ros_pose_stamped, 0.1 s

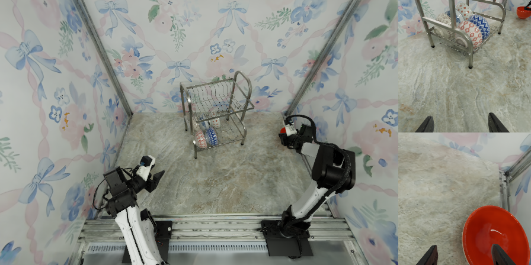R 485 -432 102, 82 -2 -57, 17 -95 27, 55. L 203 265 207, 76 -51 -40, -56 -83 0, 55. Camera -125 87 877, 63 -1 -78, -1 -100 1
right_pose: {position: {x: 0.4849, y: -0.4323, z: 0.1024}, orientation: {x: 0.874, y: 0.140, z: 0.458, w: 0.084}}
right_gripper: {position: 0.0553}
left_pose: {position: {x: 0.2032, y: 0.2652, z: 0.2074}, orientation: {x: 0.801, y: -0.246, z: 0.522, w: 0.158}}
left_gripper: {position: 0.0551}

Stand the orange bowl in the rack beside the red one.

right_pose: {position: {x: 0.5087, y: -0.4370, z: 0.0795}, orientation: {x: 0.872, y: 0.140, z: 0.462, w: 0.084}}
right_gripper: {position: 0.0560}
left_pose: {position: {x: 0.2032, y: 0.2651, z: 0.2075}, orientation: {x: 0.801, y: -0.246, z: 0.523, w: 0.159}}
left_gripper: {position: 0.0557}
